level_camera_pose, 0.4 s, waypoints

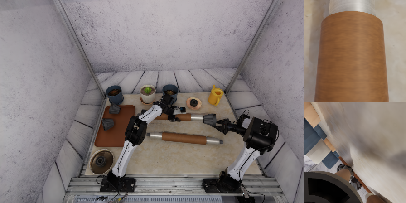R 414 871 502, -76 41 50, -3 75 -66, 27. L 163 848 561, 73 68 3, -13 19 -97, 60. Camera 924, -4 76 65, 100 5 0
R604718375424541550497575434027 L541712390573568503487519403060

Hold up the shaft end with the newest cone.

R602715377426543552500577437000 L541712390573568504487519403019
